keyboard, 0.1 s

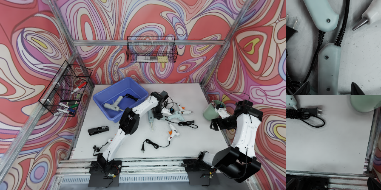R 472 690 309, -2 98 20, 100 0 9, 93. L 129 837 466, 19 98 -4, -14 -1 -99, 58. Camera 886, 0 77 63, 100 0 0

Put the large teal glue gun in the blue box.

L> x1
